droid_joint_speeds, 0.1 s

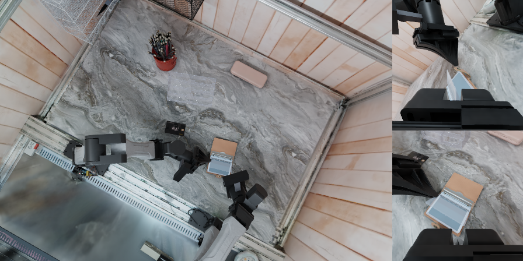R joints -14 57 24 -31 -37 -49, 203 -280 37, 49 49 -72, 70 -72 -2, 0. L joints -58 122 53 49 28 55, 237 -160 28, 4 -95 -31, -72 18 -67, 2. Camera 188 -124 1182, 12 6 -99, 47 -88 0

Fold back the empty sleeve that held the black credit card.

[-0.06, 0.01, 0.00, 0.00, 0.00, -0.02, 1.00, 0.00, 0.00, 0.00, 0.00, 0.00, 0.00, 1.00]
